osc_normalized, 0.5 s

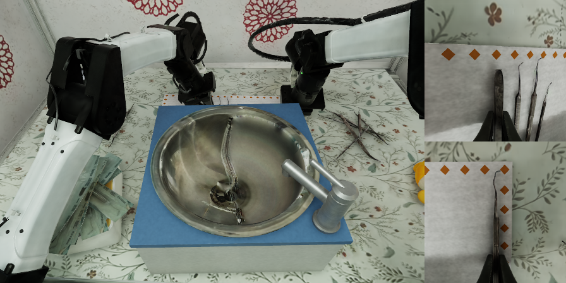R 486 -190 19, 32 -2 -95, -4 -100 0, 7. L 524 45 19, 18 -39 -90, -2 -92 40, 9. Camera -71 13 486, 70 3 -72, 3 -100 -2

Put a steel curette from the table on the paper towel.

[-0.003, 0.002, -0.004, 0.000, 0.000, 0.000, 1.00, -0.003, 0.001, 0.001, 0.000, 0.000, 0.000, 1.00]
